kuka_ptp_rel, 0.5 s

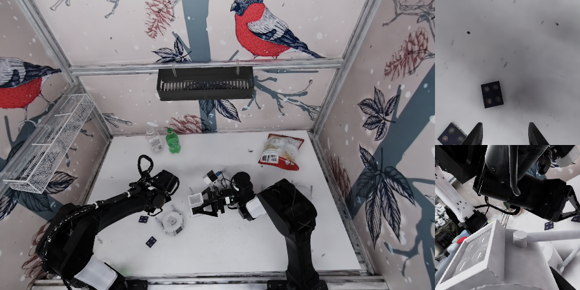R joints 31 116 45 68 -74 32, 256 34 145, -26 97 -1, 78 20 -59, 78. L joints -28 93 53 -33 -30 -55, 325 226 70, 46 33 -82, 53 -85 -5, 44. Camera -97 -62 895, 65 2 -76, 0 -100 -3

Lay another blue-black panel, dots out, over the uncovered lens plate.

R: GRIP(65.8)
L: PTP_REL {A1 0.91, A2 4.66, A3 -0.16, A4 2.12, A5 -2.18, A6 -6.83}
L: GRIP(44.5)
